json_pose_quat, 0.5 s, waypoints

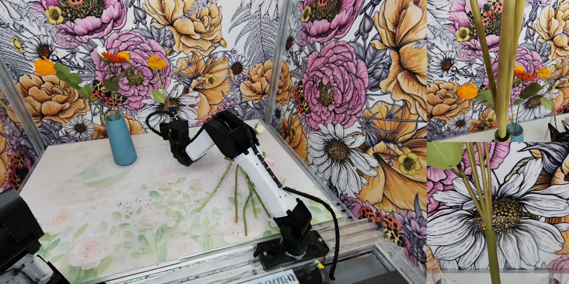R 581 -32 156, 100 -1 9, -1 -100 0, 70. L 244 348 577, 97 -25 -1, -25 -97 1, 4. Camera -284 7 633, 80 -20 -57, -25 -97 0
{"right": {"position": [0.581, -0.032, 0.156], "rotation": [0.002, 0.675, -0.004, 0.738], "gripper": 0.070}, "left": {"position": [0.244, 0.348, 0.577], "rotation": [0.092, 0.706, -0.084, 0.697], "gripper": 0.004}}

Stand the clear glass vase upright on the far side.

{"right": {"position": [0.581, -0.032, 0.151], "rotation": [0.005, 0.684, 0.002, 0.730], "gripper": 0.093}, "left": {"position": [0.244, 0.347, 0.577], "rotation": [0.089, 0.707, -0.081, 0.697], "gripper": 0.000}}
